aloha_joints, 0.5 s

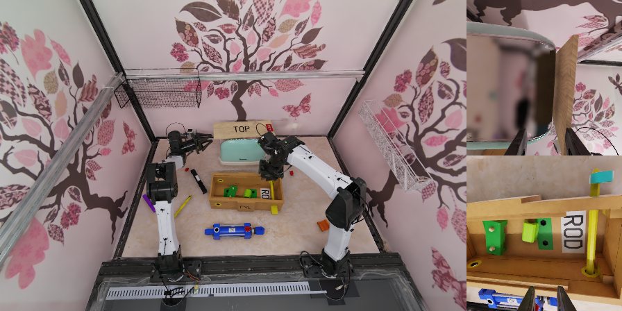R joints 33 108 105 -76 -6 43, 322 -73 179, 10 20 -98, -15 -97 -21, 20. L joints 4 136 94 38 68 -91, 578 187 177, 44 -90 -2, 7 1 100, 33. Camera -128 71 888, 64 -1 -77, -2 -100 -1
[0.073, 2.376, 1.644, 0.671, 1.182, -1.591, 0.36, 0.584, 1.888, 1.833, -1.326, -0.111, 0.752, 0.22]

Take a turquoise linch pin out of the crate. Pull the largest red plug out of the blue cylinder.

[0.146, 1.969, 1.396, 0.440, 1.121, -1.550, 0.37, 0.479, 1.984, 1.934, -1.404, -0.224, 0.978, 0.23]
